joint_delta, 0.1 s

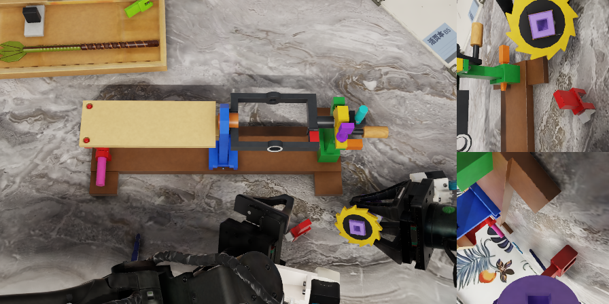R joints -13 78 26 -34 -61 40, 206 -203 69, 25 84 -48, -66 -21 -72, 40. L joints -77 91 48 4 -26 44, 166 -87 118, 58 -58 -56, -67 4 -74, 86. Camera -4 -6 834, 36 -2 -93, 1 -100 3

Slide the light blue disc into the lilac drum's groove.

R500500500500500500460 L521426490262478274501
